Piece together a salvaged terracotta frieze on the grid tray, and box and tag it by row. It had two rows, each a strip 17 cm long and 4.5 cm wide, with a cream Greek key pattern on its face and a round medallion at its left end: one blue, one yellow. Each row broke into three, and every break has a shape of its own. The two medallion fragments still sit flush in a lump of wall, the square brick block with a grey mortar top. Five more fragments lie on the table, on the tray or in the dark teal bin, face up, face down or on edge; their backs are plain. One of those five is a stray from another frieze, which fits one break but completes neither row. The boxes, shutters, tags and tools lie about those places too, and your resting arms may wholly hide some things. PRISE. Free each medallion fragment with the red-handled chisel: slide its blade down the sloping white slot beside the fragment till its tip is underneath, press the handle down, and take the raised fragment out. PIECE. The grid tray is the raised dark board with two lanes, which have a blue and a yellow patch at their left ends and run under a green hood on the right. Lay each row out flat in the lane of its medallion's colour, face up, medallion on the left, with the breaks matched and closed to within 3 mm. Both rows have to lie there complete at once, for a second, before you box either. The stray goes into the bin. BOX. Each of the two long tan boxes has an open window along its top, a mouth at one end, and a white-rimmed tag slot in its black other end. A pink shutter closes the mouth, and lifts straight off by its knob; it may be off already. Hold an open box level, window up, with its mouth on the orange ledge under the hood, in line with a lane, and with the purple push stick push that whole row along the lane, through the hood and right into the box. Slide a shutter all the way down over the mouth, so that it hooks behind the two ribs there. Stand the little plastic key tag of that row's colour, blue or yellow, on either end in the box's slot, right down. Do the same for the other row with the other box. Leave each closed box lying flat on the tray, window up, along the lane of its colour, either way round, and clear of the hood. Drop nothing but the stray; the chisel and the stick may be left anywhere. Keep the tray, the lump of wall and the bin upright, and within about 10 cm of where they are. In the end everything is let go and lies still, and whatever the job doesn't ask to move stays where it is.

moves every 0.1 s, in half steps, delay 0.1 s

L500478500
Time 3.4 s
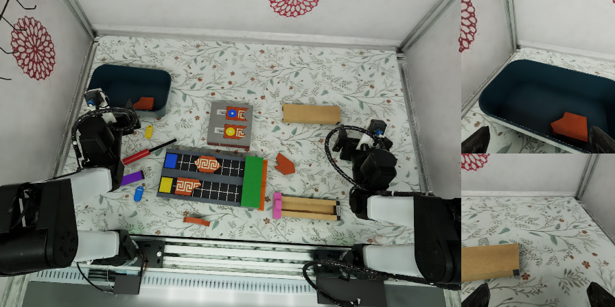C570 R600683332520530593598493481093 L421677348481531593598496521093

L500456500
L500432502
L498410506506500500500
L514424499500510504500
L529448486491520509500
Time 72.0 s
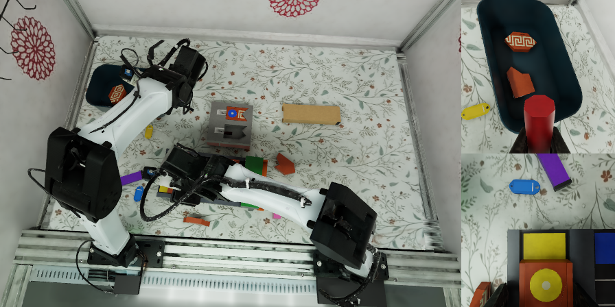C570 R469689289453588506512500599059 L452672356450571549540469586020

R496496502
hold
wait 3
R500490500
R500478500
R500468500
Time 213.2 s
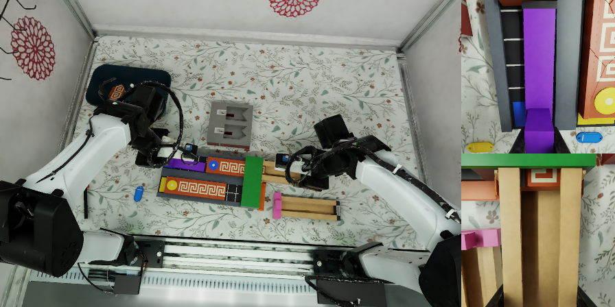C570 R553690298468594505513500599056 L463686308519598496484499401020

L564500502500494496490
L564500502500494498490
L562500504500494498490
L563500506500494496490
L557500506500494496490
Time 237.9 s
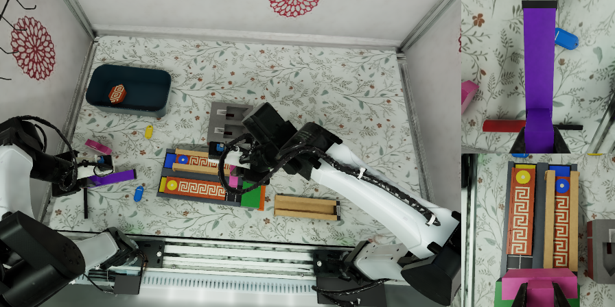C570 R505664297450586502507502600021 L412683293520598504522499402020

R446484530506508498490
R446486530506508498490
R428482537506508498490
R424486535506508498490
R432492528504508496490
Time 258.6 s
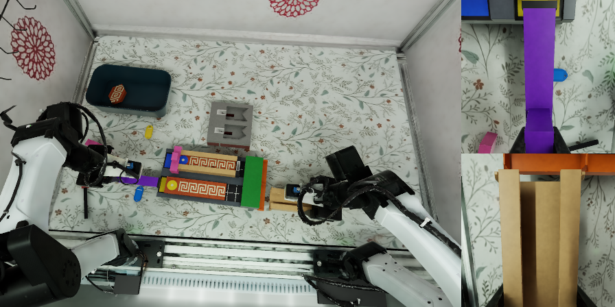C570 R557687279467594504512500599056 L429682296520598497488499401020

R496492506
R498496502
hold
hold
hold
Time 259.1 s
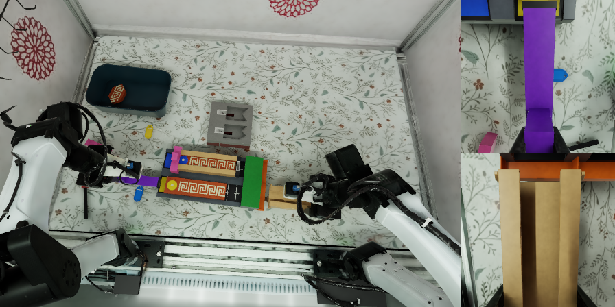C570 R556686280467594505512500599056 L429682296520598497488499401020

hold
R490500501 L502508500
R480498501 L504516500
R472498504500500498490 L504522502
R470498508 L504524506504500502490
R479500511 L503516508
R489500513504506502490 L501508508
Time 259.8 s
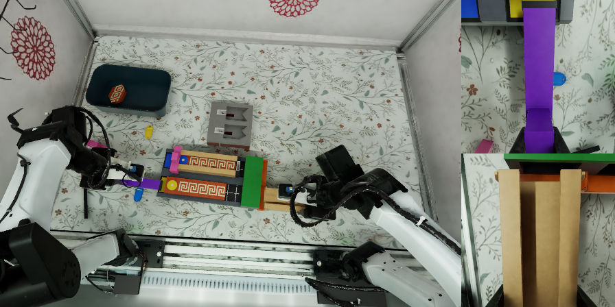C570 R552686278468595502510501599056 L430686294520598496486499401020

R495500512504504502490 L497500510
R497504510 L497500508
R497510508 L496500506
R495516508 L496500506
R496520506 L498500504
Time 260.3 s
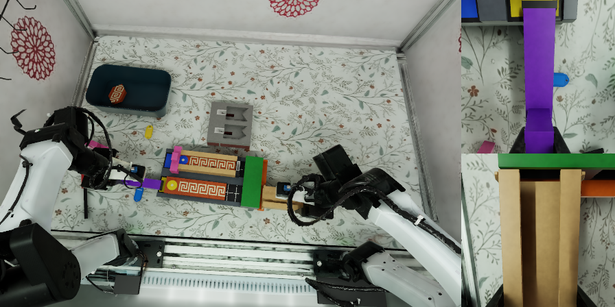C570 R551686279468595504512500599056 L430686295519598497486500401020

R494522504
R492522501
R494524498
R498526498
R498522498
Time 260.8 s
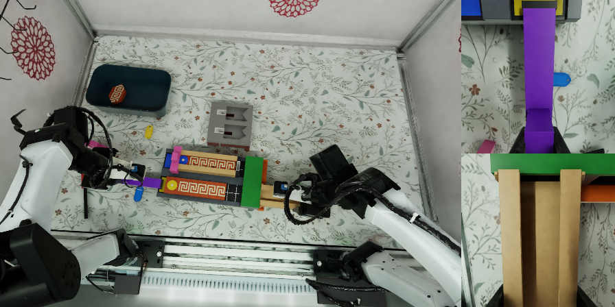C570 R550687280468595505512499599056 L430686296519598498487501401020

R498518498
R500514498
R500514498
R500514498
R498512498
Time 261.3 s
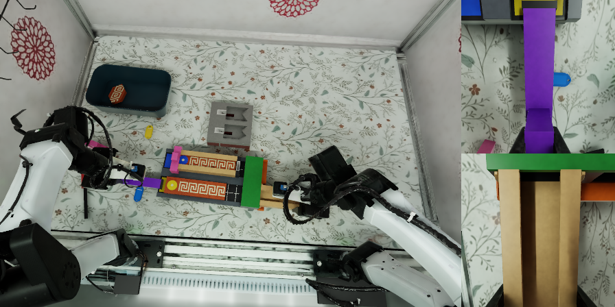C570 R550689280468595505512499599056 L430686296519598498487501401020

R498506498
R500504498
R500504498
R500504498 L506500500
R500504498 L512500499
R500504498 L520500497
R500504498 L522500497
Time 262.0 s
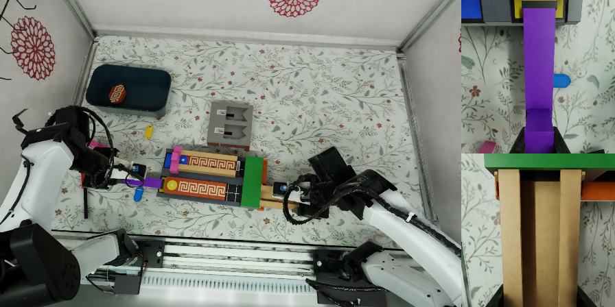C570 R550689280468595505512499599056 L431686296519598498486500401020

R500504498 L522500495
R500504498 L522502493
R500504498 L534504492
R500504498 L547504489
R500504498 L555504488
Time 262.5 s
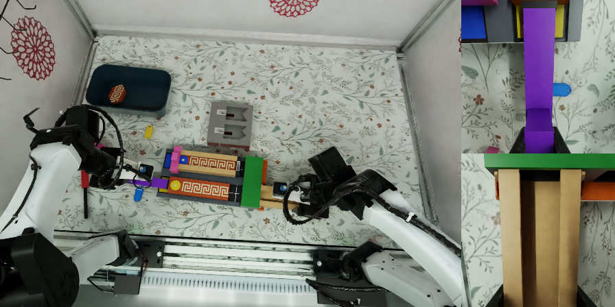C570 R550689280468595505512499599056 L437685295518598498485501401020

R500504498 L555502488
R500504498 L555502490498492498490
R500504498 L556502492498492496490
R500504498 L556502492498492496490
R500504498 L556502492500492496490
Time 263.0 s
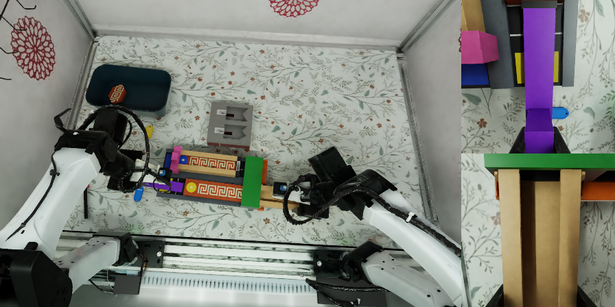C570 R550689280468595505512499599056 L448685294517598497484500401020

R500504498 L558502492500492496490
R500504498 L560502492500492496490
R500504498 L558502492500492496490
R500504498 L558502494500492496490
R500504498 L558502496500492496490
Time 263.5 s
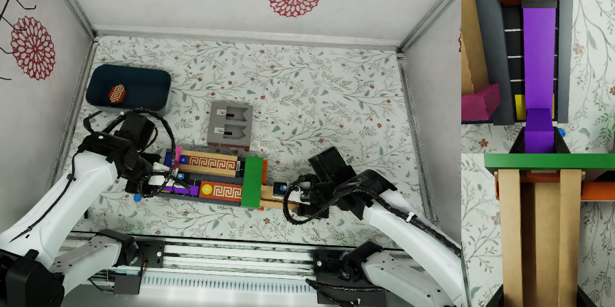C570 R550689280468595505512499599056 L459685291517598496483499401020

R500504498 L558502498500492496490
R500504498 L560502502500492496490
R500504498 L560502502500492496490
R500504498 L558500504500494498490
R500504498 L554498504502494498490
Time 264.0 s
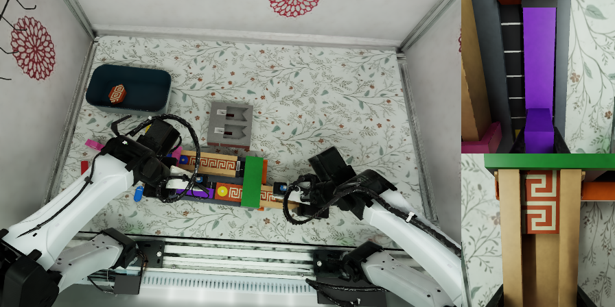C570 R550689280468595505512499599056 L468686289518598496484499401020

R500504498 L548498505502494498490
R500504498 L543498507502494498490
R500504498 L541498507
R500504498 L541498509
R500504498 L541498509
